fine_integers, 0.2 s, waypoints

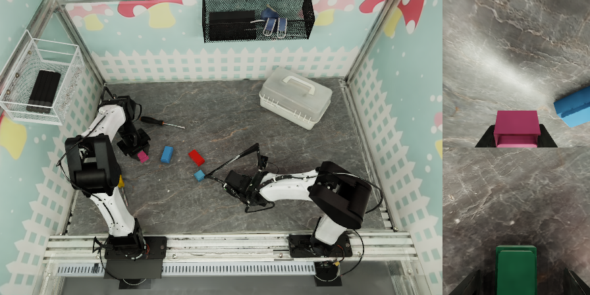R 217 -114 17, 54 -18 -82, -30 -95 1, 69. L 318 314 70, -12 -9 -99, 64 -76 -1, 31. Camera -165 4 948, 50 1 -86, -1 -100 -2
21747,-11363,1698,28667,-4381,8988,6893,31779,31392,7019,29036,10625,-2198,3051

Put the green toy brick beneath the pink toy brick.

21742,-10852,1609,28684,-4399,8914,7036,31679,31386,7032,29054,10558,-2141,0
